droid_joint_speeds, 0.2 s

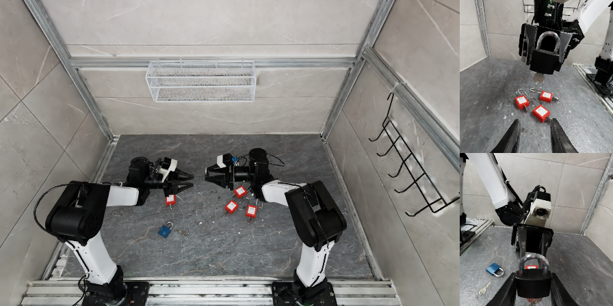R joints 24 105 55 45 -65 -12, 340 11 223, 1 100 -4, 99 -1 11, 32. L joints -9 106 45 46 78 9, 342 86 173, 5 -100 -6, -99 -5 10, 34. Camera -120 -65 880, 65 0 -76, 0 -100 0

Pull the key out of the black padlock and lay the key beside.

[-0.01, 0.04, -0.01, 0.16, -0.02, 0.18, 1.00, -0.13, 0.13, 0.04, 0.43, -0.15, -0.28, 0.64]
